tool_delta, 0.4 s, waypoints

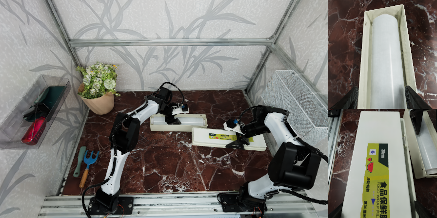R 306 714 402, -71 70 5, 9 1 100, 85. L 92 795 584, 68 73 10, -4 18 -98, 65. Camera 880, 0 77 63, 100 0 0

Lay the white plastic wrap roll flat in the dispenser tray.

R500500500500500500489 L520491476507503500499
